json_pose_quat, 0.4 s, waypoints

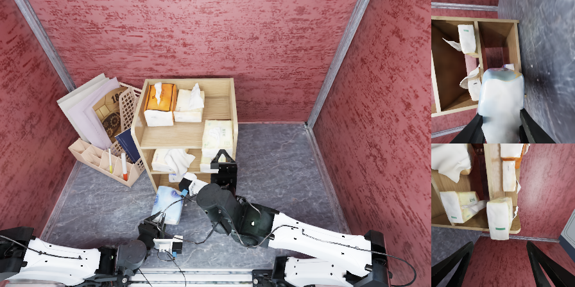R 240 -102 353, 99 2 -14, 14 0 99, 92. L 176 98 126, 90 -38 -21, -19 9 -98, 41. Camera -139 -87 905, 64 1 -77, 1 -100 0
{"right": {"position": [0.240, -0.102, 0.353], "rotation": [0.459, 0.527, 0.539, 0.470], "gripper": 0.092}, "left": {"position": [0.176, 0.098, 0.126], "rotation": [0.350, -0.427, 0.650, -0.521], "gripper": 0.041}}

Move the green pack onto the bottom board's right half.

{"right": {"position": [0.286, -0.100, 0.345], "rotation": [0.471, 0.519, 0.538, 0.468], "gripper": 0.093}, "left": {"gripper": 0.036}}
